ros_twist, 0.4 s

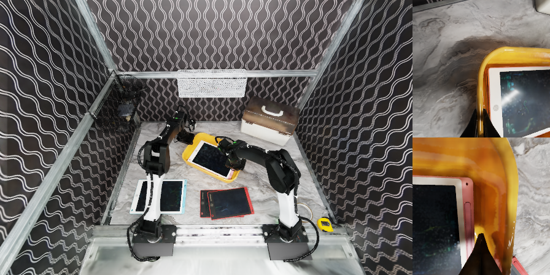R 338 -121 39, 17 -26 -95, -44 -88 16, 0. L 500 161 67, 16 -32 -93, -48 -85 21, 9. Camera -133 59 897, 63 0 -77, 0 -100 -1

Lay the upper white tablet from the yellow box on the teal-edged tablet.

right_twist: {linear: {x: 0.001, y: 0.004, z: -0.031}, angular: {x: 0.00, y: 0.00, z: 0.00}}
right_gripper: {position: 0.000}
left_twist: {linear: {x: 0.002, y: -0.001, z: 0.000}, angular: {x: 0.01, y: 0.00, z: -0.01}}
left_gripper: {position: 0.000}
